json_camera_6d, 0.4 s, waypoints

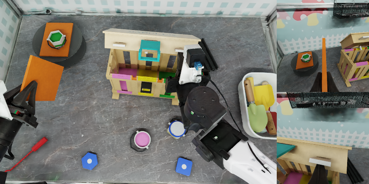R 113 -94 518, -9 -89 44, 100 -10 2, 0. L -265 -14 476, 28 -85 44, 96 26 -10, 6. Camera 729, -1 -33 -94
{"right": {"position": [0.113, -0.094, 0.518], "rotation": [-0.026, -0.436, -0.899, 0.995, -0.096, 0.017], "gripper": 0.000}, "left": {"position": [-0.265, -0.014, 0.476], "rotation": [0.031, -0.454, -0.891, 0.961, 0.259, -0.098], "gripper": 0.006}}

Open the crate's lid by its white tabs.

{"right": {"position": [0.121, -0.160, 0.500], "rotation": [-0.012, -0.410, -0.912, 0.995, -0.091, 0.027], "gripper": 0.000}, "left": {"position": [-0.265, -0.014, 0.476], "rotation": [0.032, -0.462, -0.886, 0.962, 0.254, -0.098], "gripper": 0.000}}
